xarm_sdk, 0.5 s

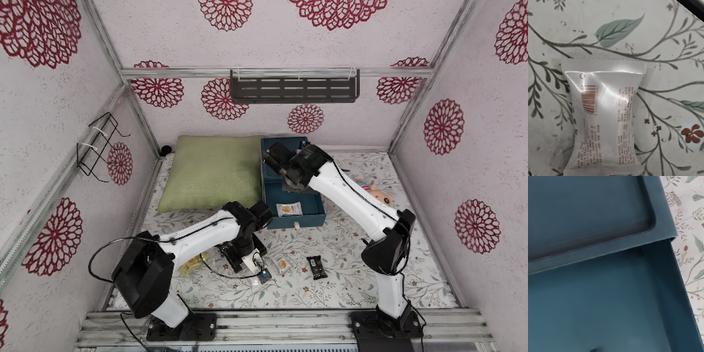R 352 -68 267, 53 -24 -82, -24 -96 13, 0. L 161 107 102, -15 -9 -99, -56 83 1, 65. Camera -128 58 885, 64 0 -77, -1 -100 -1
right.set_servo_cartesian([352.1, -67.9, 267.0, 170.9, -34.3, -8.7])
right.set_gripper_position(0)
left.set_servo_cartesian([161.1, 107.4, 101.8, 179.6, -9.9, -145.6])
left.set_gripper_position(587)

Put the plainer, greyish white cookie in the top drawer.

right.set_servo_cartesian([352.0, -68.0, 267.3, 170.8, -34.3, -8.7])
right.set_gripper_position(130)
left.set_servo_cartesian([165.5, 95.8, 72.4, 181.9, -2.0, -145.3])
left.set_gripper_position(594)
